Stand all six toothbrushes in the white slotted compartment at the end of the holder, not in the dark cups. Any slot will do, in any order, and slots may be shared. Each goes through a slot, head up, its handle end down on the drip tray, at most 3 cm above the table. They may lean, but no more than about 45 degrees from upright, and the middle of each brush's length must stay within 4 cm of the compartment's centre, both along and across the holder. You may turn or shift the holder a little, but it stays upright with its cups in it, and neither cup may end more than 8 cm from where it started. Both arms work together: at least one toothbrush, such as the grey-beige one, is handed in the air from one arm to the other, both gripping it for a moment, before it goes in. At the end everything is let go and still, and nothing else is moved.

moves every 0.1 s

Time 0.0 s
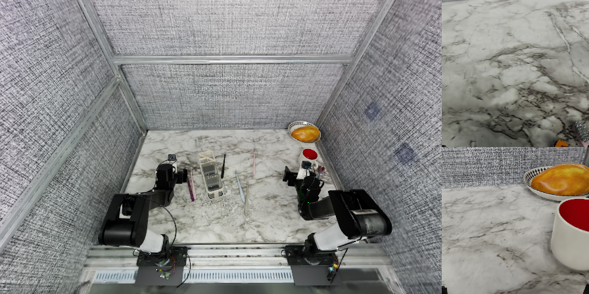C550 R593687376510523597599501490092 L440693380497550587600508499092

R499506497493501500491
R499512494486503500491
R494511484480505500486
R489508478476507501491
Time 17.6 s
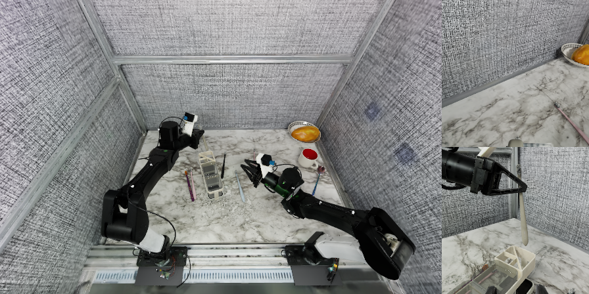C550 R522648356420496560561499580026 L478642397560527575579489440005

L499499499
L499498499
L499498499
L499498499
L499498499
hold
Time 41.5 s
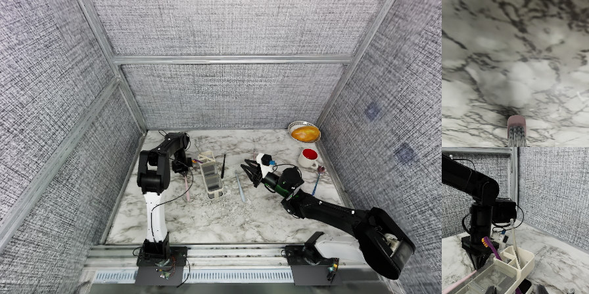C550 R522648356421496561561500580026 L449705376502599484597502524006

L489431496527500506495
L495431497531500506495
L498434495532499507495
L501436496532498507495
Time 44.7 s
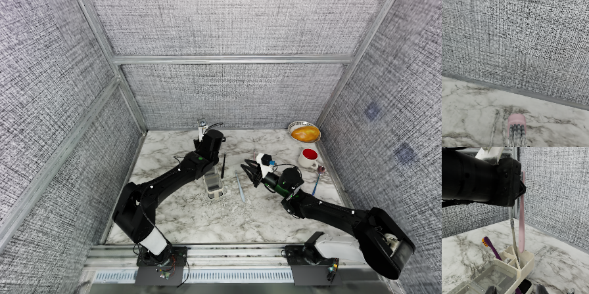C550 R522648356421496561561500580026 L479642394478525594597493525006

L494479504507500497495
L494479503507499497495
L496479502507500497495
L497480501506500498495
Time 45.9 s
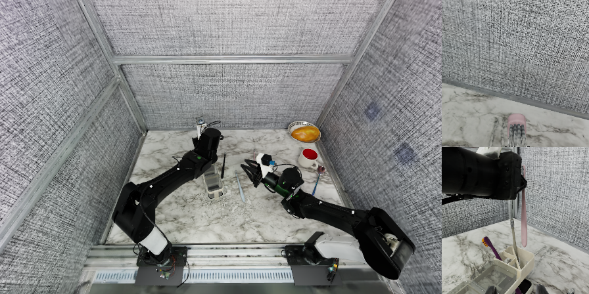C550 R522648356421496561561500580026 L478640396477522595596491525006

L499490498
L500494499
hold
hold
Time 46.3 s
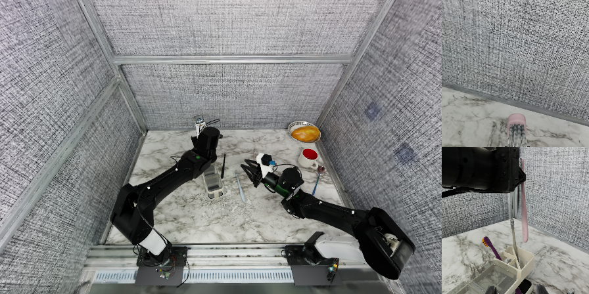C550 R522648356421496561561500580026 L478636395478520595596488525006

L501503500
L501502500
L500502500
L500502500
L500502500
L500502500
L500502500
L500502500
L500502500
L500502500
L500505499
L501508498501500500495
L502516497
L503524497502500499495
L503535497
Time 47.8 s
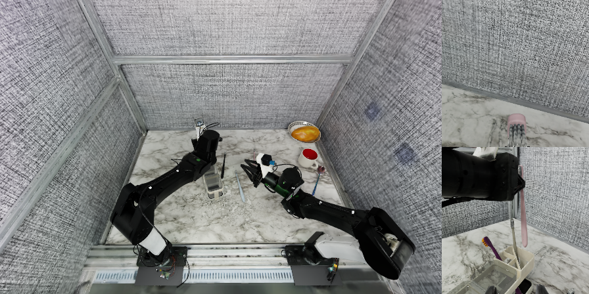C550 R522648356421496561561500580026 L478641395478520596596488524006

L503541498
L503533500
L504536500
L504541500
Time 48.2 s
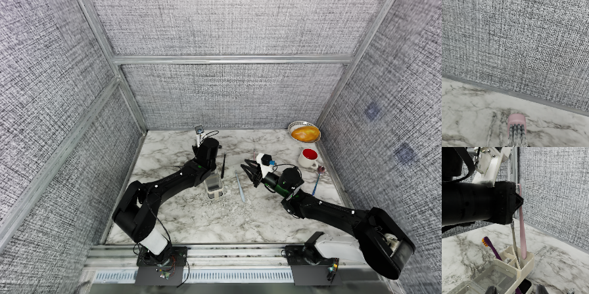C550 R522648356421496561561500580026 L477650394478518596596487524006

L503539498
L503544498499499500495
L502544497499499500495
L502534497
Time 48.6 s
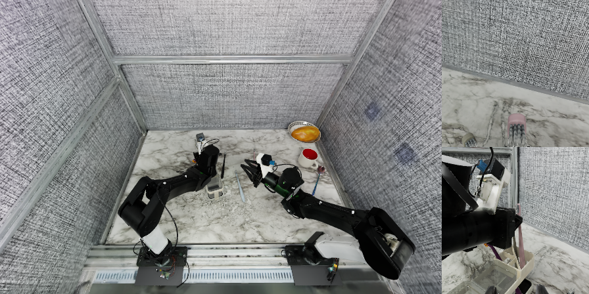C550 R522648356421496561561500580026 L477662394478520596596488524006

R499507505499500499500 L501536496499499501495
R499514510 L501533496499499501495
R500525518492504495500 L501532495498499502495
R501531522487507492500 L500532495496499503495
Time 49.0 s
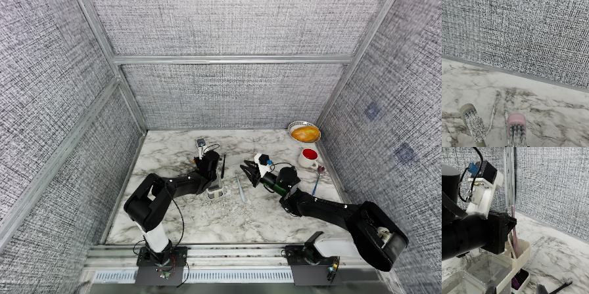C550 R522655360422503562562502578026 L477669393478521595596489525006

R499529517483508489500 L501523495497499502514
R497528515480508488500 L501516496498499501513
R498531513477509486508 L499509490498498502510
R499535512474509485508 L498504483497497502500
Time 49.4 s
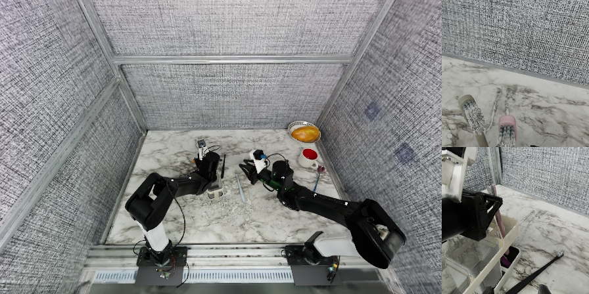C550 R522661365428521566569507572031 L477670393477521595596490525018

R500538509473510484505 L501497473495498503500
R501539508472510483500 L504489465495499503500
R502539505472510483500 L505481464494505501500
R503537504473510483500 L504481465492510499500
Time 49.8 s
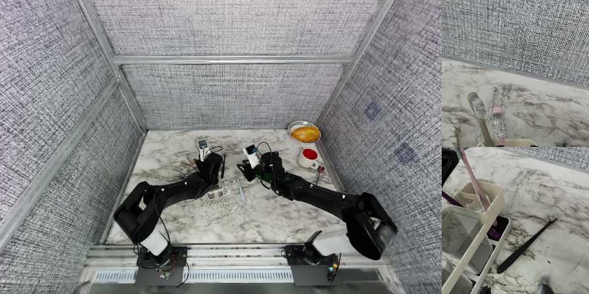C550 R521669370439547564577513563033 L480661385481522596597488521018

R503529499480508488500 L500495475492508500500
R504528498481508488500 L490499483492512498506
R503528498480508488500 L482502490491515497506
R501521500484506490500 L481504492492514497500
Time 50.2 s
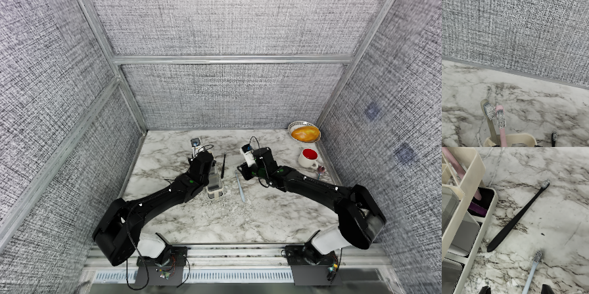C550 R522676371449563559582514556033 L477655380491525596598484513023

R501521499483507490500 L480496491496517495507
R502524497481507488500 L482498488498521495507
R500519498484506490500 L488508490497518498500
R500521498483506490500 L488502487501519498500
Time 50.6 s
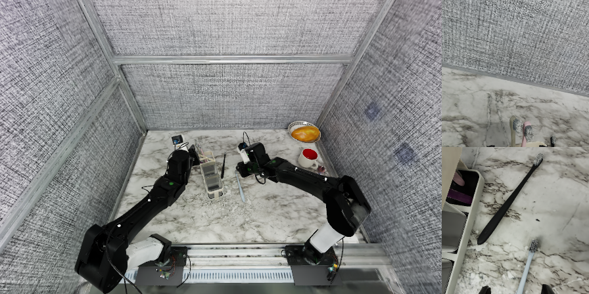C550 R521682373460577550587514547033 L465648378505522597597475501029

R502524496481507488500 L491498484504522498500
R501519496485506490500 L493501486503518498500
R501521495484506489500 L492495482506518499500
R503524493481507488500 L495496478508520500500
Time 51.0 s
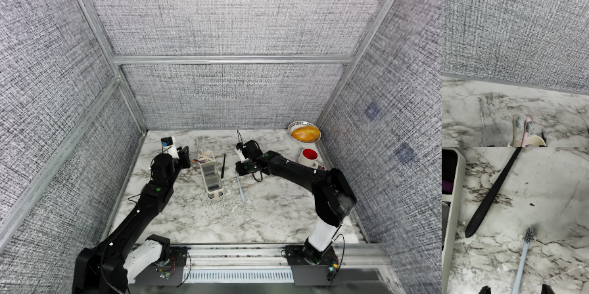C550 R521687375470587540591513540033 L458645374519517597595472487029

R501526496479508487500 L489502471509520502500
R503530495477509485500 L487500468511519503500
R508532491475510484500 L496500466512521505500
R510532490474510484500 L500502465512521507500
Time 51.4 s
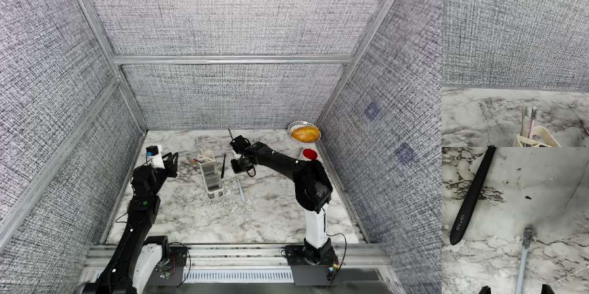C550 R519694378480594527594510532033 L449644366528508596594475475029

R511531490474510485500 L504506464512521508500
R511531488474510485500 L507509463512520509500
R511528487478508487500 L510512464511520510500
R512524486482507490500 L512513467510518511500
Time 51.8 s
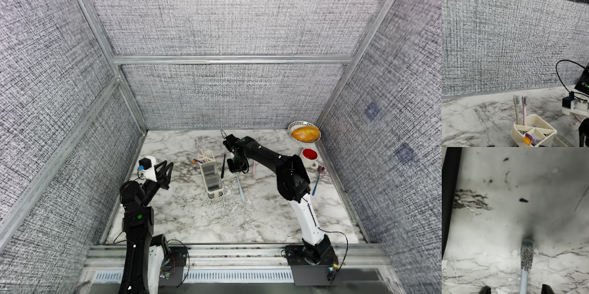C550 R518704380494599508597504522033 L446645353541498591590487459029

R512517484485505492500 L512510474508516509500
R510515486489504494500 L512512480505513508500
R508516488492503496500 L510512485504511506500
R508517488493502497500 L508511487503509505500
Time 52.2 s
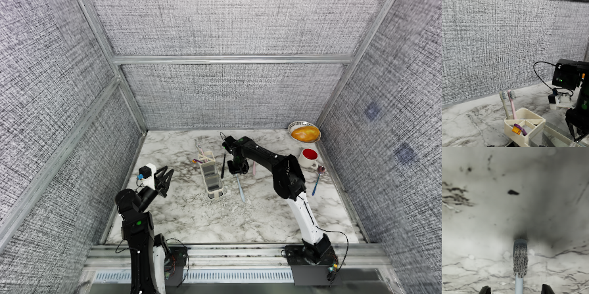C550 R520707378497600502598502519033 L448646347550495586586497450029

R508519488494501497500 L506511490502507504500
R507519489494501497500 L505510491501505503500
R506517491495501497500 L505510493501505502500
R503511494496501498500 L503510495500504502500
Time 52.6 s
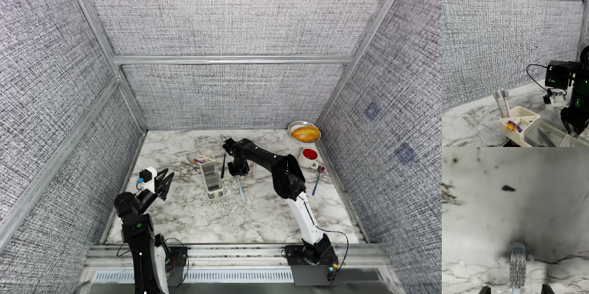C550 R520710378498600501598502519033 L449647345554495584584501446029

R501508494497500498500 L501510497499503501500
R501507494497500498500 L501509498
R502507493497500497500 L501509499
R502507492496500497500 L501508499
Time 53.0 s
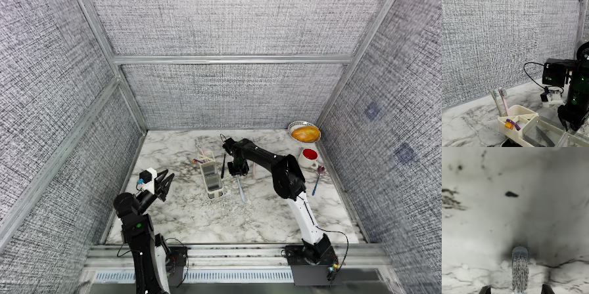C550 R520710378497600502598502519033 L449647344555495583583502445029

R503507492496500497500 L501508500
R503507492496500497500 L501508500
R503507492496500497500 L501507500
R503506493496500497500 L501505500
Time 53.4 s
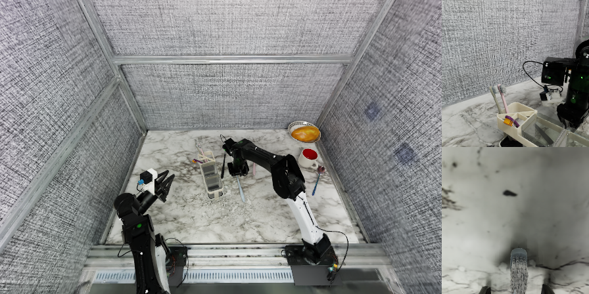C550 R520711378498600501598502519033 L449649344555496583583502445029

R503504494497501498500 L500502500
R502501496
R502501497
R501501498
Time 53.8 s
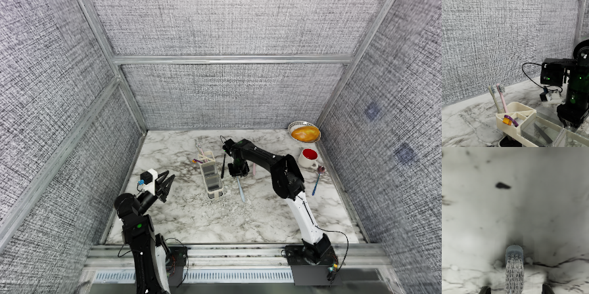C550 R521712377499600499598501518033 L449649344556495583583502444029

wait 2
R501499499
R501497499
R501497499500500500467
R500497499500500500467
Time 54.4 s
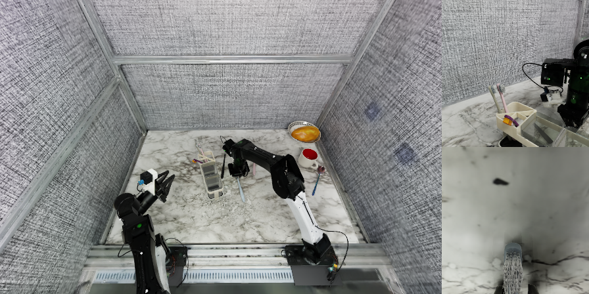C550 R521711376500600498598500518010 L449649344556496583583502444029

R500497500500500500486
R499497501
R499497502
R498497503
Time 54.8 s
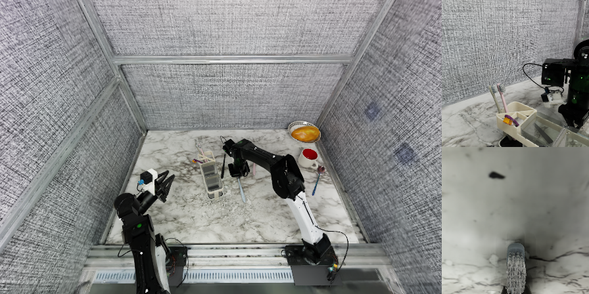C550 R521711376501600498598500518006 L449649344556496583583502444029

R497488504502499502496
R496480504503498502496
R495475504505495505496
R493471505507492508496
